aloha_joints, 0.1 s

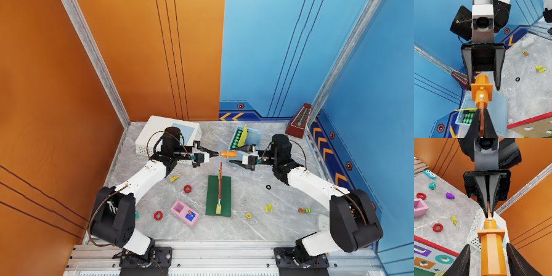R joints 19 86 51 22 -62 -54, 315 -40 264, 15 98 -11, 74 -4 67, 45. L joints -20 88 60 8 66 63, 314 32 276, 6 -99 -14, -72 5 -69, 5. Camera -127 61 900, 64 0 -77, 0 -100 0
[-0.345, 1.540, 1.044, 0.135, 1.152, 1.095, 0.05, 0.323, 1.509, 0.891, 0.383, -1.083, -0.938, 0.48]

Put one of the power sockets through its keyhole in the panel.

[-0.345, 1.540, 1.044, 0.135, 1.152, 1.093, 0.00, 0.325, 1.504, 0.889, 0.394, -1.064, -0.946, 0.44]
